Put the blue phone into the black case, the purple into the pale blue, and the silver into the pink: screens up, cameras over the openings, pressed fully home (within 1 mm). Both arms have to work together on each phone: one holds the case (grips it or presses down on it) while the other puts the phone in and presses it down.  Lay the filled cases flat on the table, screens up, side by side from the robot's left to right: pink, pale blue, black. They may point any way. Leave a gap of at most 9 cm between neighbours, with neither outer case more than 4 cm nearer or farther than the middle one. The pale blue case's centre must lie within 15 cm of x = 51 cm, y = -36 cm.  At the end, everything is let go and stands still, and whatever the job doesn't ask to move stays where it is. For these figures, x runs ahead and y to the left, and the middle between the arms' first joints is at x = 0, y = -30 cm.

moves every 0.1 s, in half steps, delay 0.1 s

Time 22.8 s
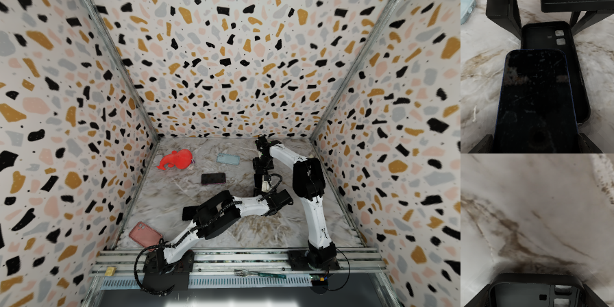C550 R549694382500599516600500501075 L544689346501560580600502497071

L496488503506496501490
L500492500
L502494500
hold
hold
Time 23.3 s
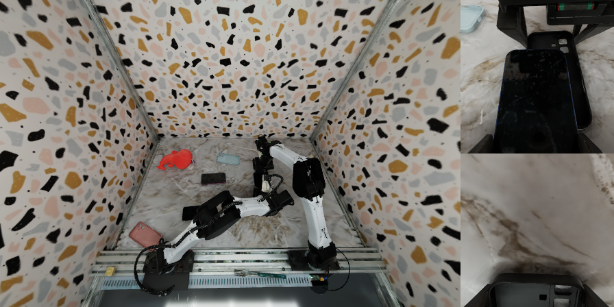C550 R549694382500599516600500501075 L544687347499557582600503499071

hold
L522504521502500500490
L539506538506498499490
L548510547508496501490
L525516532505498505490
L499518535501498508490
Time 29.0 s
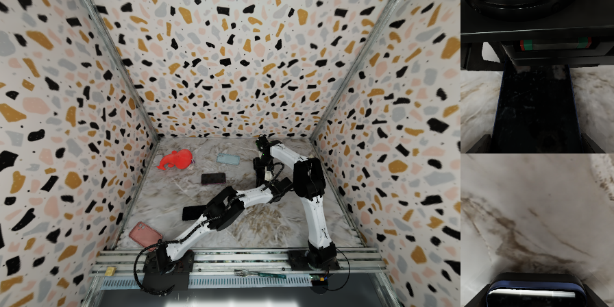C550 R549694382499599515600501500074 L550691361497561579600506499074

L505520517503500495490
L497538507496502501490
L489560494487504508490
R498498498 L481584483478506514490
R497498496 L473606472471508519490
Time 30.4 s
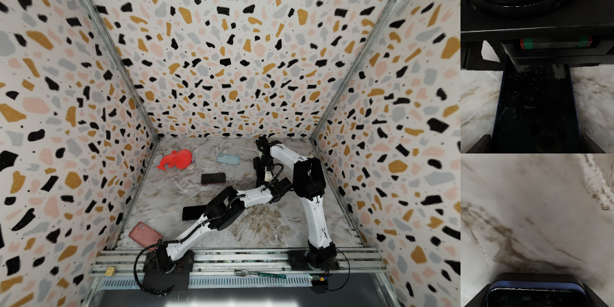C550 R550694383501598518600499500074 L550692362498559581600504499074

R497498496 L465620461465508524490
L478586477476506516490
L489552494487504508490
L489554494487504508490
L489556492487504508490
L489558492485504508490
L489558492485504508490
L489558492485504508490
L489556492485504508490
L489558492485504508490
L489558492485504508490
L493544497491502506490
L496530503494502501490
L489556492485504508490
L483582480478506514490
L475602472470508517490
L470618462465510522490
L468620463465510522490
L468620463465508522490
L468620463465508522490
L468620463465508522490
L468620463465508522490
L468618463465508522490
L468618463465508522490
L478586479476506514490
L491552495487504506490
L491554493487504506490
L491554493487504508490
L491556493487504506490
L491556493487504506490
L491556491485504506490
L491556491485504506490
L491556491485504506490
L491556491485504506490
L499522504496502501490
L507488517505498493490
L506448515505498493490
L506452515505498493490
R502504498 L506456515503500493490
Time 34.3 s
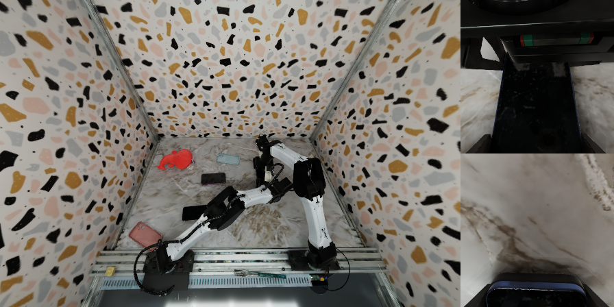C550 R549693383499599517600501501075 L550691362497559581600506500074

R504506497 L506460515505500493490
R504508499 L508460515505500491490
R504508499 L508460515505500491490
R504508499 L508460515505500491490
R504508499 L508460515505500491490
R504506499 L508460515505500491490
R504506499 L508460515505500491516
R504508499 L508460515505500491516
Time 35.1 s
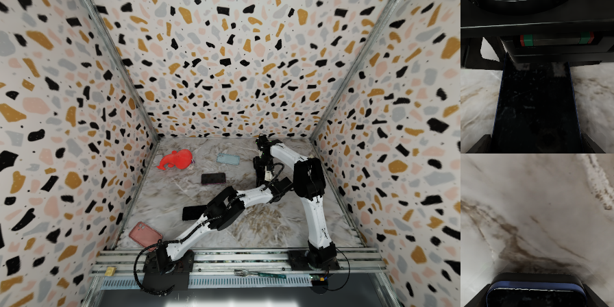C550 R549693383499599517600501501075 L550691362497559580600506500074

R504508499 L508460515505500491515
R508504523512502496490 L510458515505500491500
R515502540517504495490 L512460510505500491500
R514502538517504495490 L509462509507500493500
R511502533514504496490 L505456503507498493500
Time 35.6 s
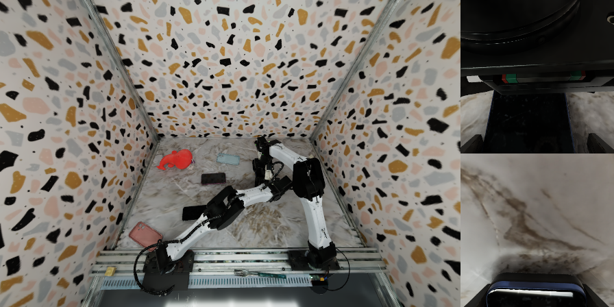C550 R548694379499599511600501502075 L551690363498560580600505499089

R508504525512502498490 L501450496505498495500
R505504519508502499490 L500442488505498495500
R502504512506500499490 L499442482
R500500510 L497464482
R499500506 L493486483
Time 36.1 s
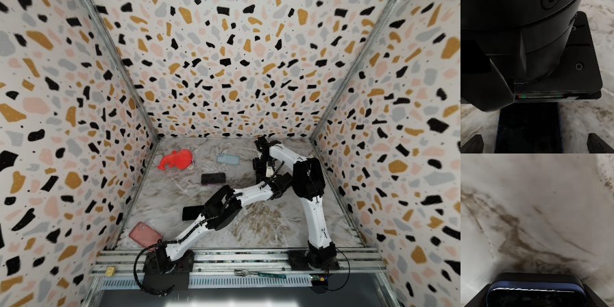C550 R549694382500599516600500502075 L552681364501558582600500499089

L492500485499496506500
L492502487499496506500
L494500487501496506500
L494504487501496506500
L494506489
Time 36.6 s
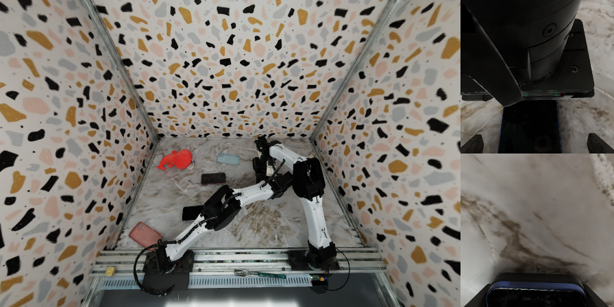C550 R549694382500599516600500502075 L551680363499558582600501500089

L496506490
L497506496
L498506500
L498504502
L500506502
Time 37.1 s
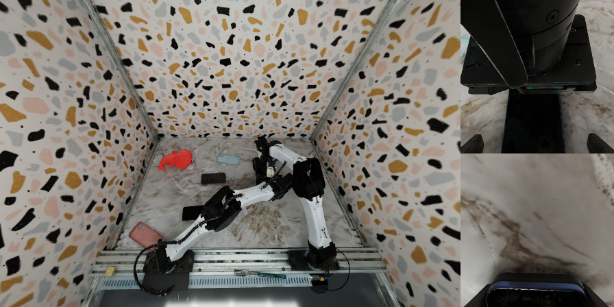C550 R549694382500599516600500502075 L551680362498557582600503501089

L500506500
L500508500
L498508500
L498508500
L500508500
L500508498
L500508500
L500508500
L500506500
L500508500
L500506500
L500506500
L500506498
L500524500500502500460
L500540500500502500460
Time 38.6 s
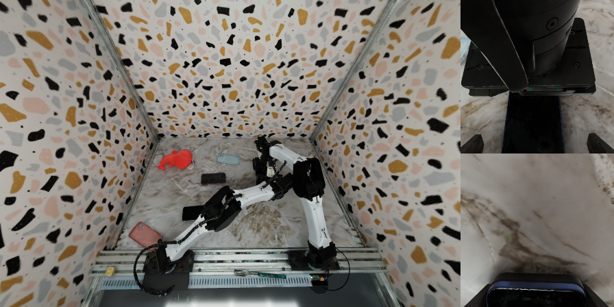C550 R549694382500599516600499502075 L551680362498557582600502501071

L499538504498502500471
L502526510498502500493
L502512514
L503504518
L503526518
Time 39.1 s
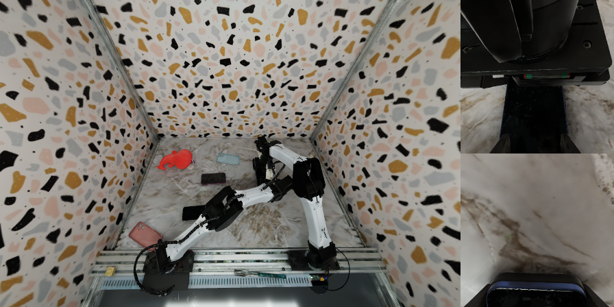C550 R549694382500599516600499502075 L550685362497558582600504501043

L505550515
L506556511
L503554506
L497552496490504502500
L490564487483506507500
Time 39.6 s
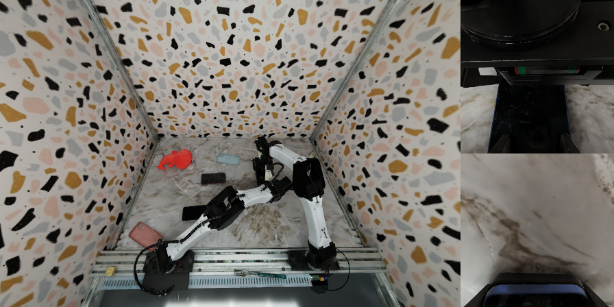C550 R549694382500599516600499502075 L551690364498556583600502501043

L482588477474508514500
L474612466467512520500
L467632457459512523500
L461648447454514528500
L462642449456514527500
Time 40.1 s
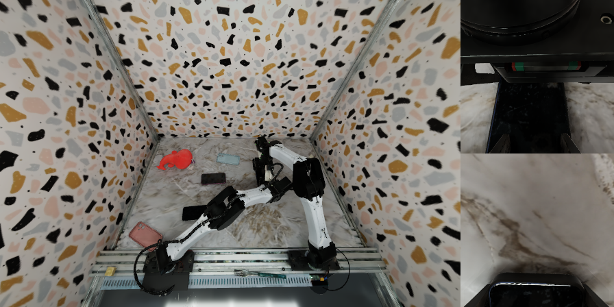C550 R549694382500599516600500502075 L551691364498557582600501501043

L462636449458512527500
L462634451458512527500
L462632451458512527500
L462632451458512527500
L462632451458512527500
L462632451458512527500
L462632451458512527500
L462632451458512527500
R501498504 L462632451458514527500
L462632451458514527500
R501498504 L462632451458514527500
R501498504 L462632451458512527500
R501498504 L500500500500500500500
R501498504
R501498504 L497508496
L497510496
L495512497
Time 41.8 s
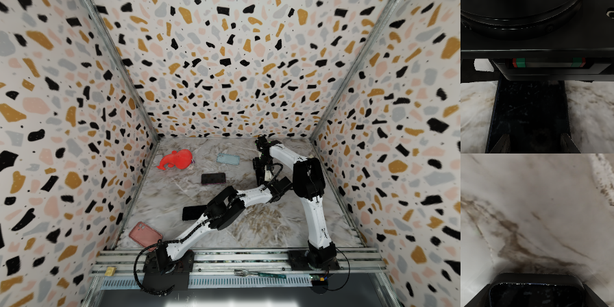C550 R549694382500599516600499501075 L551691364499557582600500501043

L495512495494502503500
L495512495495502505500
L492530487490504502500
L487548482484506501500
L481568473478506500500
L476586465468510503500
L473596460463510510500
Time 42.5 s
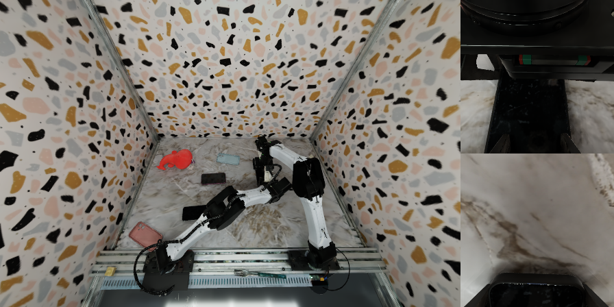C550 R549694382500599516600499501074 L551691364501555583600496501043

L470610454460512517500
L468614452458512519500
L466620451456512519500
L466620451456512519500
L466618451456512519500
L466618451456512519500
L466620451456512519500
L466618451458512519500
L466620451459512521500
L476592463467510523500
L484566474478506528500
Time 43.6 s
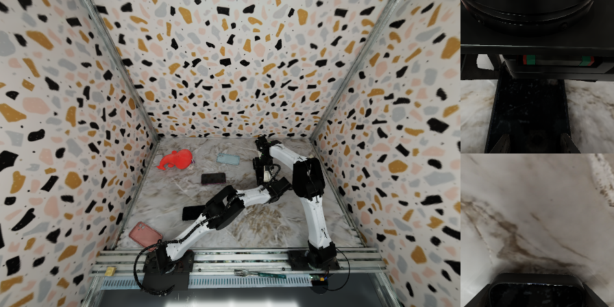C550 R549694382500599516600499501074 L551691364502556583600496501043

L484566476478506526500
L482570475479506524500
L480570475479506520500
L480570475481506519500
L480570475481506519500
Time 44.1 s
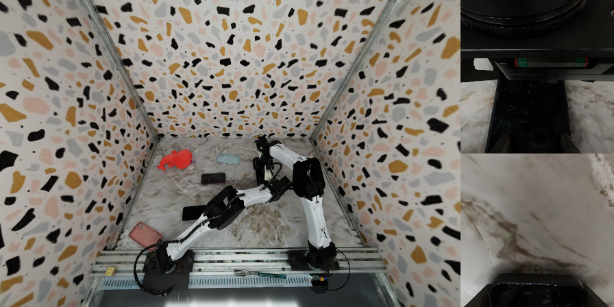C550 R549694382500599516600499501074 L551691364500558581600500501043

L482570475480506517500
L482570475480506517500
L482570475480506517500
R500498500500500500520 L487540484488504514500
R502498500500500500520 L495512495498502511500
R500498500500500500516 L498500498501500508500
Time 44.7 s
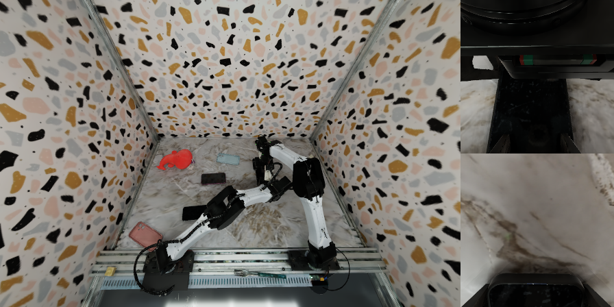C550 R549694382501599515600499501093 L551692364499559581600501501043

L498474488501500506500
L498448476
R499500504 L497424466
R499470504 L494428462496508503540
R499440504 L490432465493516497540
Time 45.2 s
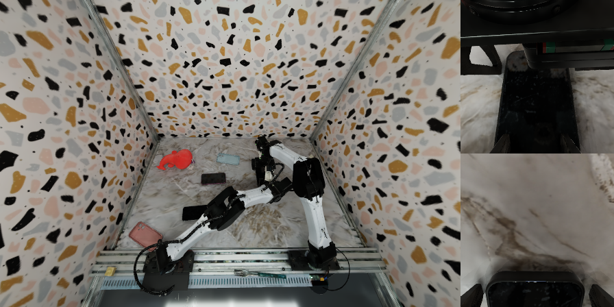C550 R549694382501599515600499501093 L550691360496561579600507499061

R498436502 L493438479495516493533
R499442504506490501500 L490446475490526489512
R498454502508480501500 L489452471488536486507
R492466513516468501500 L474458466484544486500
R486474527523460502500 L477448473483548482500
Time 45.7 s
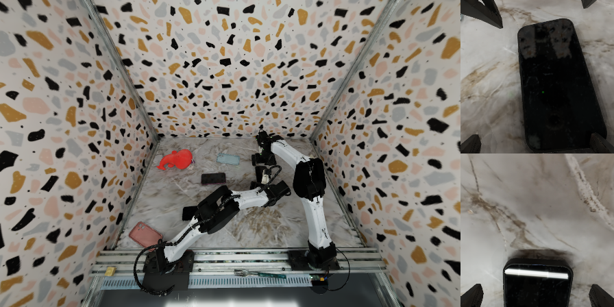C550 R548685384499598519600500508093 L541691350503570571598513483093

R478484540525454506500 L479446485483550482500
R471492549528450508500 L480450489483552484500
R466496554530448509500 L475456498484552486500
R466500554530448511500 L472460502482554491500
R464500554529448514500 L471462511485556492500
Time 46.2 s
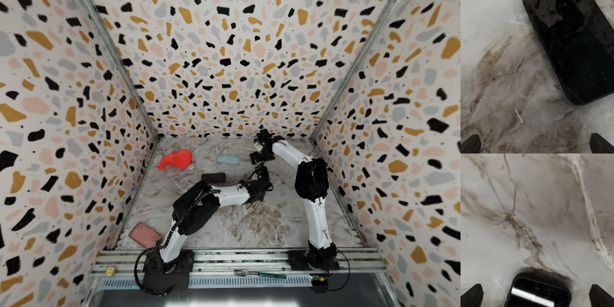C550 R544683391489594531594500535093 L528690347519582555590508457093

R460498555529446516500 L470462515485556494500
R454504552527446516500 L466466516485558496500
R449510549527446518500 L464468516484560501500
R440518542526446520500 L462470516484560503500
R435520537524446521500 L463468520485560505500
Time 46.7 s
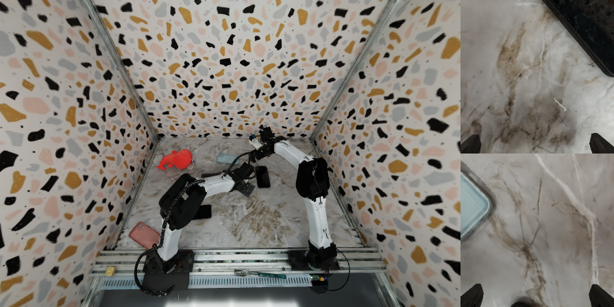C550 R538681399470587539580501560093 L516691352527590535575503434093

R431518525522446523500 L468464525488560504500
R430514515522446525500 L466472526487560506500
R430510503523444527500 L458492519486562512500
R430512495521444529500 L452504516482560515500
R431520487517444530500 L449504510484560517500
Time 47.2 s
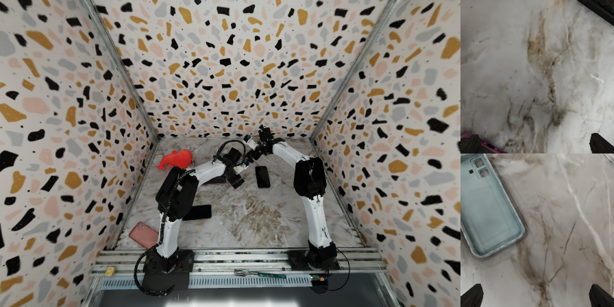C550 R527680401448577537558500581093 L505688360528594519552502414093

R434532480513446528500 L449498510486558516500
R450536482505458521500 L468494501489546510500
R453532485505462519500 L472494500491540508500
R456520491507466521500 L475494498491536506500
R456510493507468521500 L474494502493534505500
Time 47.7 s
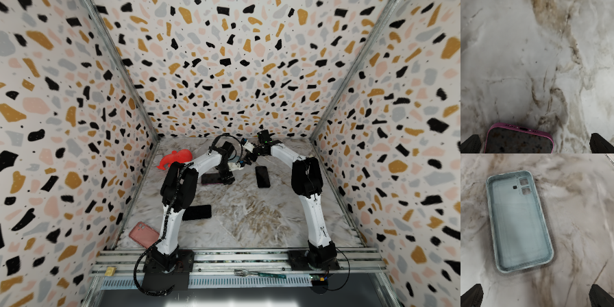C550 R520683399432569526537501593093 L496689363520598507528501404093

R462510492505472519500 L476494504494528503500
R465514496503474516500 L480494501494524503500
R471518495500478514500 L484494501496520503500
R474522492498480512500 L486494502498518502500
R478526487494480511500 L485494505498516502500
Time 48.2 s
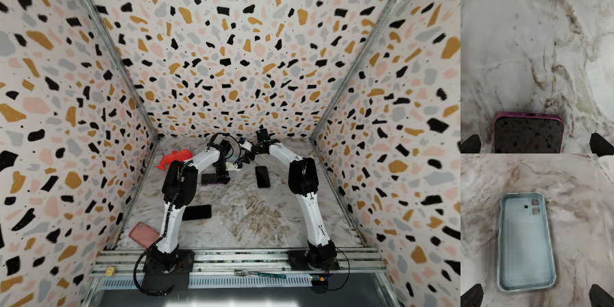C550 R515681401425562521526499597093 L492689363517599501515498401093

R478526489494482511500 L483492507498514502500
R480526489494482511500 L483492509500512502500
R485528484493486509500 L489494506500508500500
R489528483493490507500 L494494503
R492528485493492507500 L501492504
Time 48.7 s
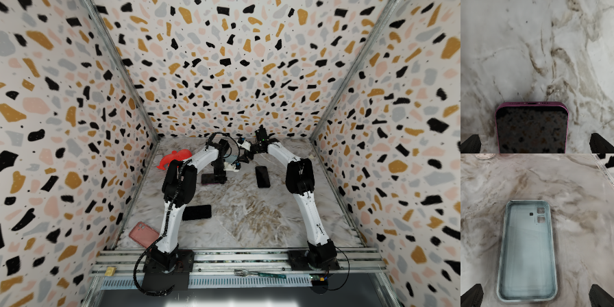C550 R513681401422560517520499598093 L489689364514599499509498400093

R492528487493492505500 L503492504
R492528487493494505500 L503492504
R494526489494494503500 L503492506
R497516492 L503494506
R499508496 L503496504
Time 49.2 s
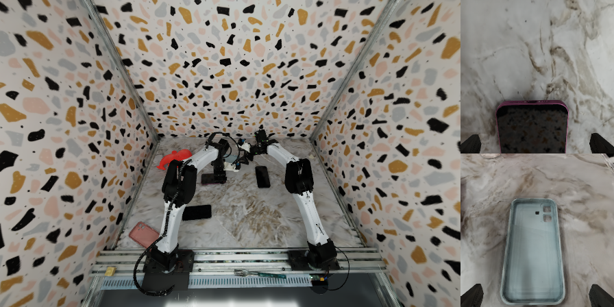C550 R512684400420559513517502598093 L489688364514599500508499400093

R500504498
hold
R500504500 L504500497
R500504500 L504500497
hold
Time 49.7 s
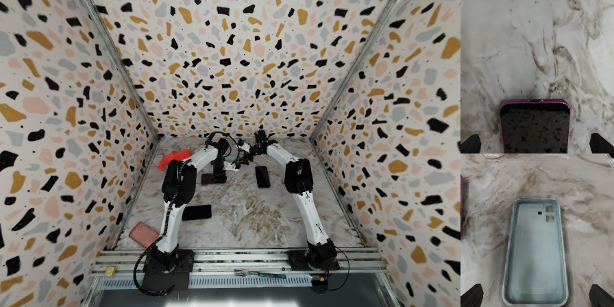C550 R512684399420558512517502599093 L489688364515599500508498400093

hold
hold
hold
hold
L494496501500498486500
L490492502501498471500
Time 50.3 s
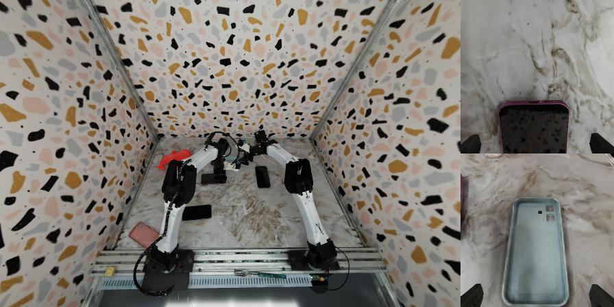C550 R512684399420558512517502599093 L489688364516599499508498400093

L474494500504498459500
L464482504510500450500
R498510500 L468466513519502442500
R496520501 L475462518523504440500
R494530499 L480466517524506437500
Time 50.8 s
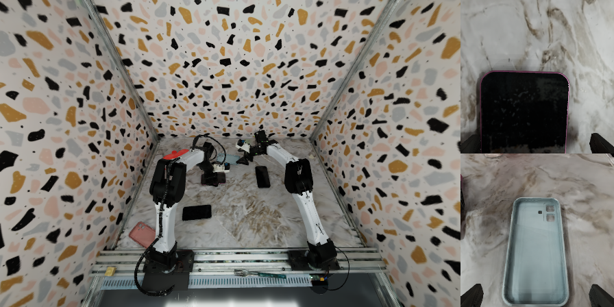C550 R512684399420558512517502599093 L478693362540591496512491401093

R491540497 L482472513523508440500
R491536497 L496470511521510454500
R492532499 L500468510522510458500
R492524501 L499472508519508465500
R492520501 L498478500515508467500
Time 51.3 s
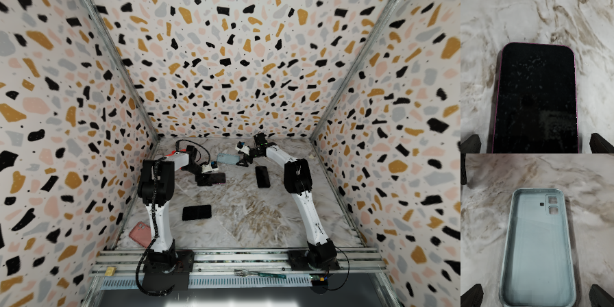C550 R512689399420558512516502599093 L472693363563578501510494401093

R494520501 L500486502512506476500
R494522499 L506494501510504484500
R494522499 L514502498506504489500
R494522499 L514510498505504491500
R494520499 L514514498505504493500
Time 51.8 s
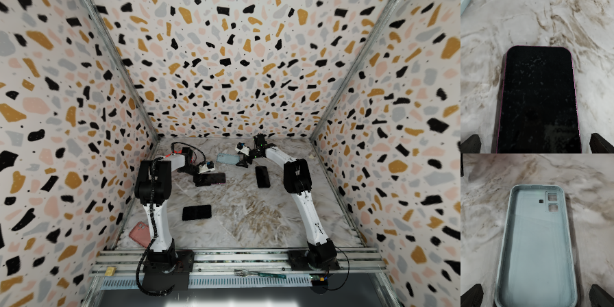C550 R512691399420558512516502599093 L471693364569572504509497400093

R494518499 L512516496503504493500
R494516499 L511512492501502494500
R493514497 L511506494501502494500
R493512497 L511502494501502494500
R493510497 L509500494
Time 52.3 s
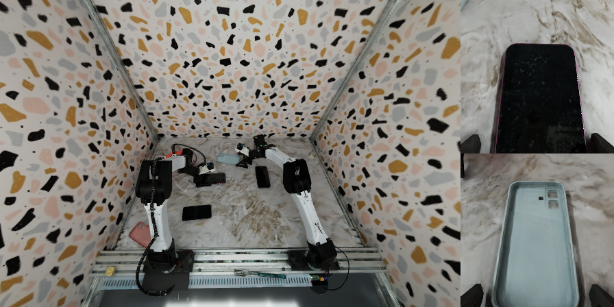C550 R512693399420558512516502599093 L471694364569572505508499400093

R494508499 L509500494
R496508499 L509500492
R498506500 L509502494
R502504502 L507500495
L504500497
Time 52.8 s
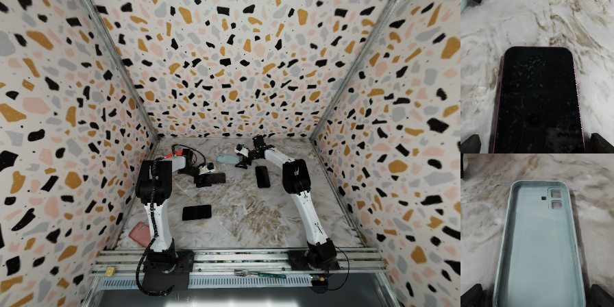C550 R511694399420558512516502599093 L472694363571570505508499400093

hold
hold
hold
R502500500500502500463 L500500498500500500463
R502500500500502500463 L500500498500500500463
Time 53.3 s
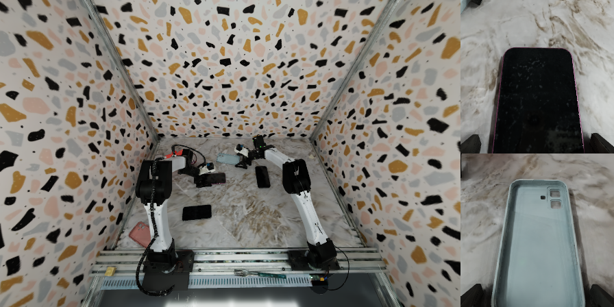C550 R511694399420558513517501599077 L472694363571570505508499400078

R502500500498500500480 L500500500500500502479
R502500498498500498483 L498502500498500502486
R502500498498500498483 L498502500498500502486
R502500498498500498483 L498500500498500502486
R502470498 L498486500
R502440498 L498472500
R502420498 L498462502
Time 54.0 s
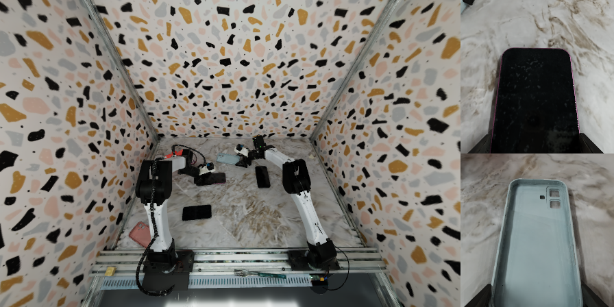C550 R511693399420559512517503598074 L472694363571570504508497400071

R500404502 L498446498
R497392507507500505490 L495430497506502501490
R503392495511496506490 L492416487510502500490
R513398480511494506490 L489408480512502500490
R523404456513492508490 L484410462512504500490
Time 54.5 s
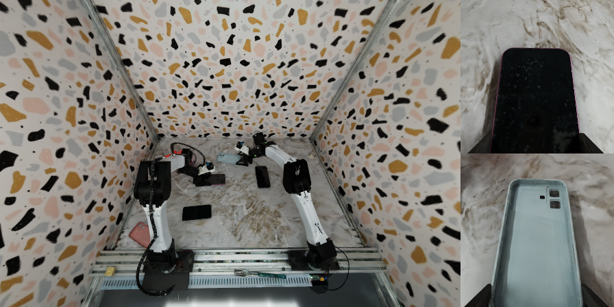C550 R512688396422562509518508598074 L472688359571570501507495400071

R530410436515488508490 L478424441508504501490
R525420451518488511490 L477442445506504499490
R519422456524488512490 L478448451506502499490
R514428451525486514490 L481448456508502499490
R513434439521484515490 L483446458508502499490
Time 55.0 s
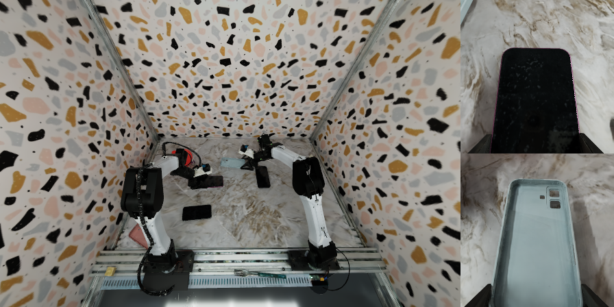C550 R519685381424565504515512598074 L468680349571571500505495400071

R506434438523484517490 L485442460508504499490
R500436435525484518490 L486442464508504499490
R498442436523486517490 L486448464506502499490
R488448435523486517490 L495452470
R482454436523486517490 L505456479
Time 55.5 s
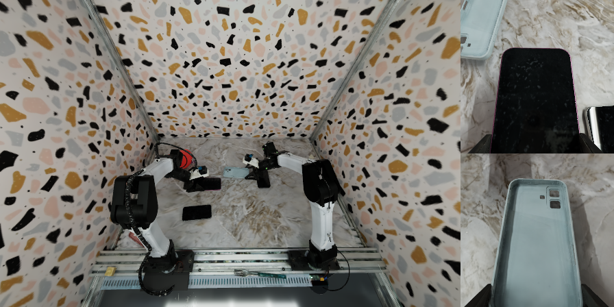C550 R524684366423564502511511599074 L466673342571571500503497400071

R475460433521484517490 L510458488504502499490
R465466431521484517490 L518470489
R459470434521484517490 L523478490
R459472436519486517490 L525482492506502499490
R454480441519488517490 L529500491508500499490
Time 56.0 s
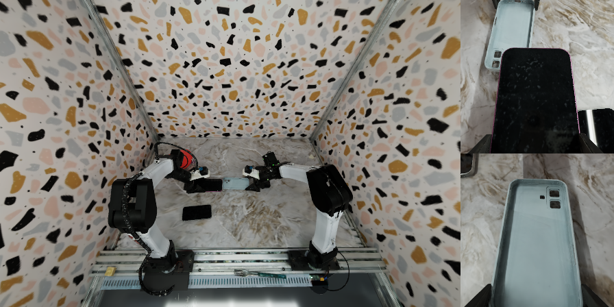C550 R521688348423564497504510599074 L469671339571571498501496400071

R453486445519490517490 L533514493508500499490
R457484460517492516490 L532516497508498499490
R466484487517494516490 L535520503510498498490
R476482514518498513490 L538524508512498498490
R485482519516500512490 L530516509512498498490
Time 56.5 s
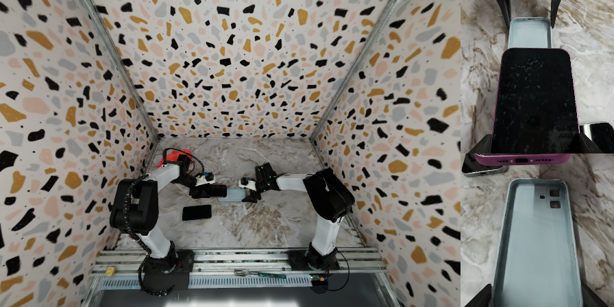C550 R516691339421561495500508600074 L476679334571570494499493400071

R488492512514498510490 L528514512512498498490
R489500508509498509490 L525514514512496498490
R491504508509498507490 L524518512510496500490
R491504506507498507490 L520512511508496501490
R492500503507498507490 L517510516508498499490
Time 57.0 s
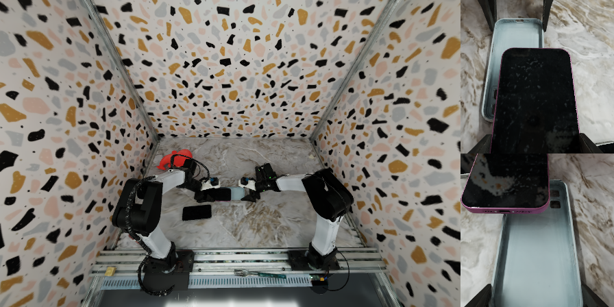C550 R515692340420560497500505600074 L481684333571571495498495400071

R492498503507498507490 L513508516508496499490
R491496506507498507490 L512510512506498499490
R491498506505496505490 L513510508506498499490
R491498506505496505490 L516510510506498499490
R492498503505496505490 L514510510506498499490
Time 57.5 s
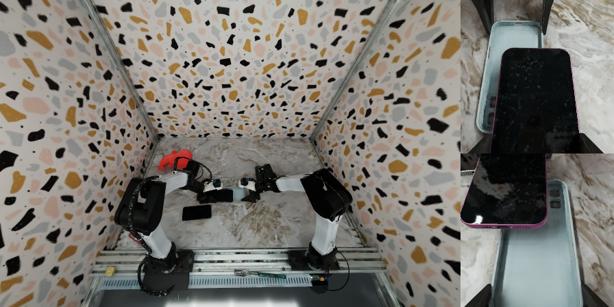C550 R515693340420560498500504600074 L483686332571570495498496400071

R492500503505498505490 L512506512506498499490
R492498503505498505490 L506500515508498499490
R492498503505498505490 L505496515508498499490
R492498501505498505490 L502496514506498499490
R494498501505498505490 L502496514506498499490
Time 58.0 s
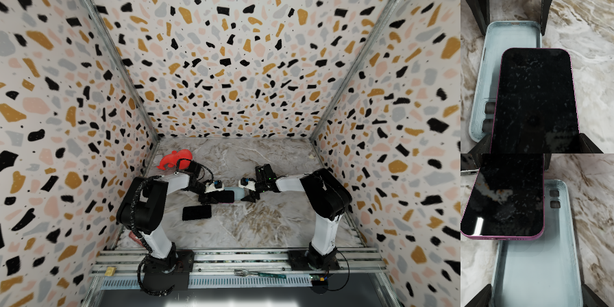C550 R515693340420559498500503600074 L484688332571570496498496400071

R494498501503498504490 L502496512506498499490
R494496501 L502496512
R496496499 L501496508
R496496499 L501496504
R496496499
